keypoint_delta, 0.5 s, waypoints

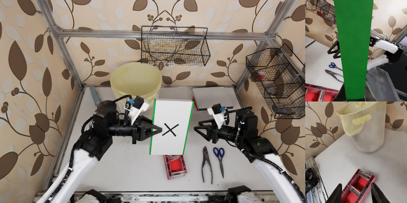R 214 639 363, -78 40 48, 61 35 71, 44. L 28 522 287, 99 10 4, 9 -48 -88, 16. Camera 921, 1 79 61, 100 -2 0

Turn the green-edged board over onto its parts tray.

R486469491480394435434413463 L500500500499508514501493486
